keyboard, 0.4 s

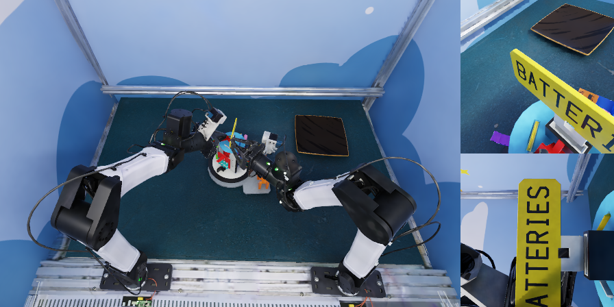R 12 637 473, -74 -5 67, -5 100 2, 29. L -27 661 524, 73 43 53, 57 4 -82, 0. Camera 847, 0 82 57, 100 0 0

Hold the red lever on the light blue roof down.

R> a1 f4 s1 x23
